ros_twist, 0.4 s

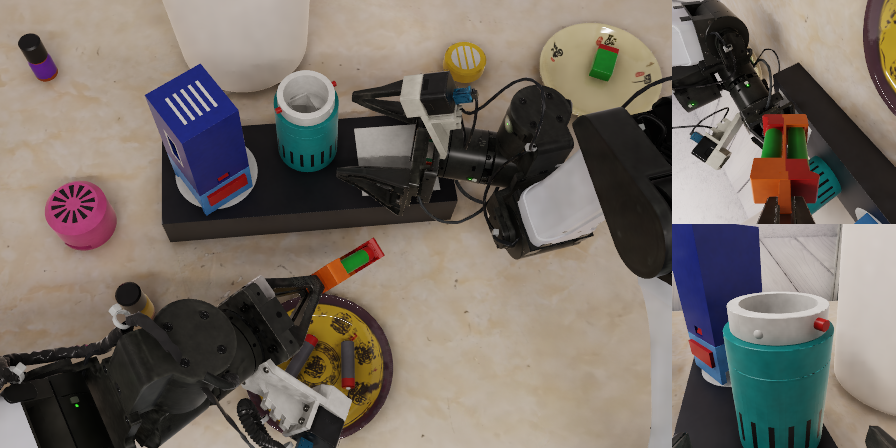R 405 -40 91, 19 98 1, 98 -19 -1, 92. L 214 12 138, 64 -63 -43, -5 53 -85, 5. Camera 3 -2 745, 41 -2 -91, -1 -100 2

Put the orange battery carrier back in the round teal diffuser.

right_twist: {linear: {x: 0.010, y: 0.044, z: 0.000}, angular: {x: 0.00, y: 0.00, z: 0.00}}
right_gripper: {position: 0.092}
left_twist: {linear: {x: 0.000, y: 0.000, z: 0.000}, angular: {x: 0.00, y: 0.00, z: 0.00}}
left_gripper: {position: 0.000}
